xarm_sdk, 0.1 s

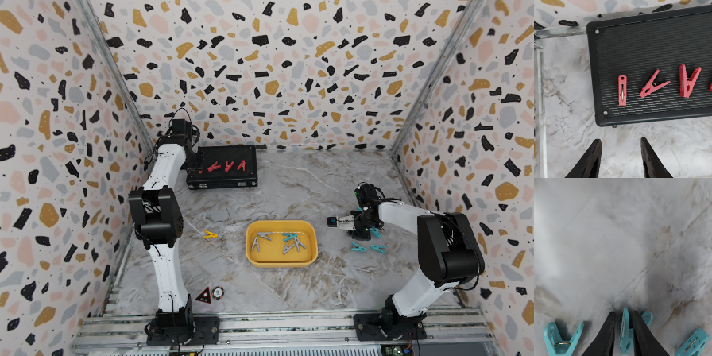R 313 -260 18, 19 9 -98, 98 -11 18, 17. L 528 330 154, 47 1 -88, -4 -100 -4, 41. Camera -134 80 879, 64 -3 -77, -2 -100 2
right.set_servo_cartesian([312.6, -260.3, 18.3, 169.6, -6.5, 84.6])
right.set_gripper_position(156)
left.set_servo_cartesian([528.5, 329.5, 154.3, -177.6, -28.1, -3.3])
left.set_gripper_position(371)

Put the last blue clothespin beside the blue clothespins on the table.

right.set_servo_cartesian([312.8, -244.5, 70.8, 170.0, -5.8, 86.0])
right.set_gripper_position(164)
left.set_servo_cartesian([528.2, 329.5, 154.2, -177.6, -28.1, -3.3])
left.set_gripper_position(382)
